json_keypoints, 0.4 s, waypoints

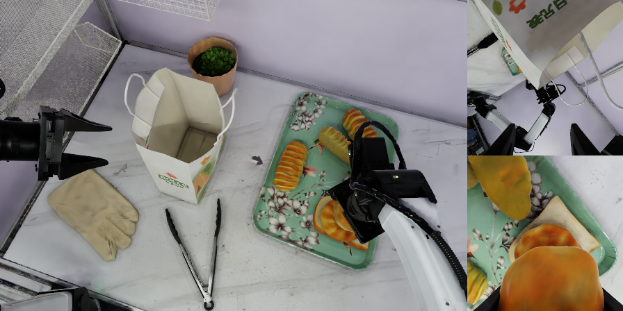R 375 -201 100, 12 -12 -99, -72 -70 0, 76. L 288 278 324, 43 -72 -54, 81 5 58, 49. Camera 144 6 789, 38 12 -92, 30 -95 0
{"right": {"points": [360.3, -186.6, 218.2, 409.2, -167.8, 100.1, 340.4, -234.7, 99.9]}, "left": {"points": [235.8, 364.0, 389.2, 315.8, 279.3, 344.3, 259.7, 276.0, 303.9]}}

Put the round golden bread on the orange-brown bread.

{"right": {"points": [358.0, -185.7, 197.2, 403.8, -168.8, 78.3, 337.6, -233.0, 79.5]}, "left": {"points": [235.7, 364.0, 389.1, 316.0, 279.2, 344.6, 259.4, 276.0, 303.6]}}
